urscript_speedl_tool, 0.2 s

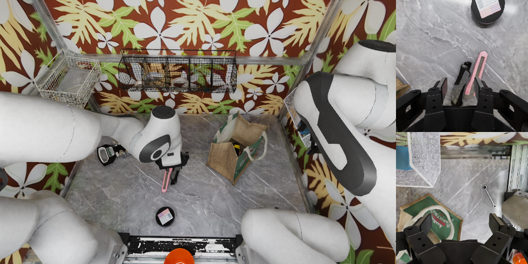R 356 506 378, 2 100 4, -1 4 -100, 85. L -98 729 401, 0 100 -1, -98 0 -18, 41. Camera 887, 0 77 63, 100 -1 0

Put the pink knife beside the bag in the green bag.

speedl(in_tool([0.000, 0.000, 0.000, 0.00, 0.00, 0.00]), a=5) # right
rq_move(0) # right
speedl(in_tool([0.028, 0.098, 0.099, -0.02, -0.02, 0.69]), a=5) # left
rq_move(133) # left
